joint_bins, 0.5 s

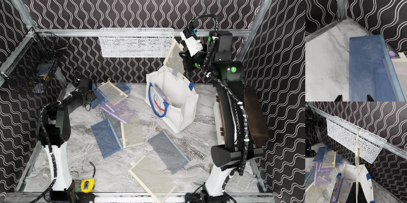R joints 9 103 137 -55 -21 -19, 445 -173 476, 80 49 -34, 57 -80 17, 2. L joints -2 126 93 -20 -20 -38, 554 348 67, 58 33 -75, 64 -76 16, 40. Camera -129 -55 885, 63 0 -78, 0 -100 0

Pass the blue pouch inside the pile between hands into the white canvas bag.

128 128 128 128 128 128 0 128 129 129 127 128 128 108
